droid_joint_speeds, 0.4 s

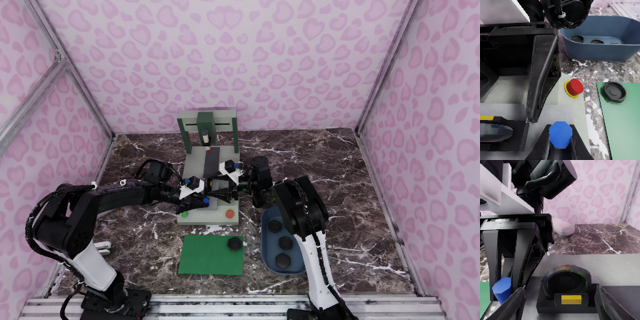R joints 27 133 73 49 -70 -8, 377 67 108, -12 99 -6, 99 12 -4, 68. L joints -13 98 49 -8 55 52, 313 86 95, 11 -87 -48, -99 -12 0, 19. Camera -123 -116 898, 62 10 -78, 12 -99 -3

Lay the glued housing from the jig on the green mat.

[0.05, 0.04, 0.06, 0.01, 0.04, 0.03, 0.28, 0.00, 0.00, 0.00, 0.00, 0.00, 0.00, 0.86]
